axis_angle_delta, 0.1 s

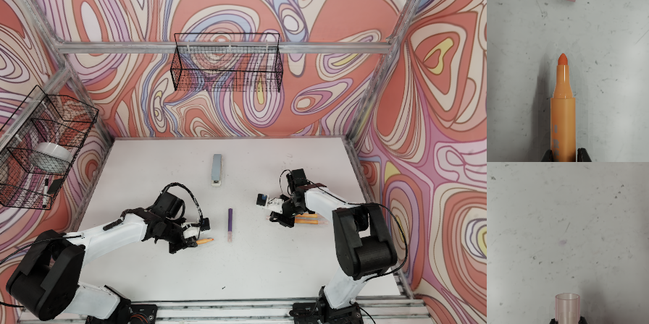R 305 -165 38, 12 48 -87, 98 -22 1, 14. L 218 112 36, 7 -47 -88, -98 -19 3, 14. Camera -120 -54 878, 63 -1 -77, -1 -100 0

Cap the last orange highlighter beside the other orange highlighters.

right position: -0.5 3.3 4.9; rotation: -0.02 -0.96 0.27 18.6; gripper: 0.0
left position: 3.8 -1.2 5.5; rotation: -0.24 0.59 -0.77 6.9; gripper: 0.0
